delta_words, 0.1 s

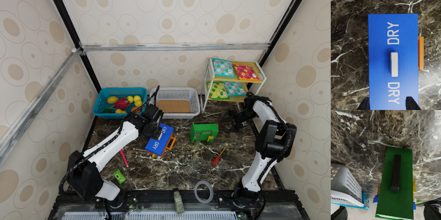R 360 738 495, -57 82 7, 8 14 -99, 88. L -56 694 413, 18 91 37, 91 -1 -42, 40. Camera 875, 0 77 64, 100 0 0

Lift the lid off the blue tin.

R left 4 up 4 near 7 tipnear 3 cw 1 tipleft 2 close 1 L open 1
